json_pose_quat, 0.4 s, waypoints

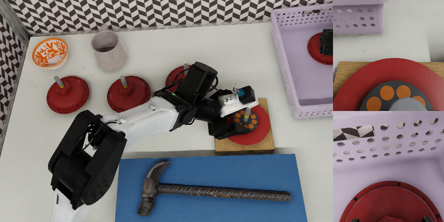R 653 -373 48, 76 -1 -66, -1 -100 -1, 53. L 386 -104 57, 7 -80 -59, -100 -10 1, 64. Camera -3 -6 847, 46 11 -88, 6 -99 -10
{"right": {"position": [0.653, -0.373, 0.048], "rotation": [0.000, -0.910, 0.007, -0.415], "gripper": 0.053}, "left": {"position": [0.386, -0.104, 0.057], "rotation": [0.309, 0.662, -0.597, 0.331], "gripper": 0.064}}

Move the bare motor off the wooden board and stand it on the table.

{"right": {"position": [0.651, -0.373, 0.052], "rotation": [0.000, -0.912, 0.007, -0.411], "gripper": 0.054}, "left": {"position": [0.387, -0.105, 0.061], "rotation": [0.310, 0.659, -0.597, 0.336], "gripper": 0.023}}
